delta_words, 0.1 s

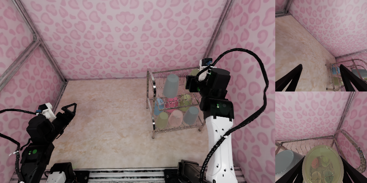R 267 471 480, 2 35 94, 100 0 -2, 75. L -354 607 392, 19 26 95, 61 -78 9, 93. Camera 875, -2 76 64, 100 2 0

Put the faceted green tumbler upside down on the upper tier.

R right 4 down 22 away 28 tipaway 1 cw 3 close 40 L right 0 open 1
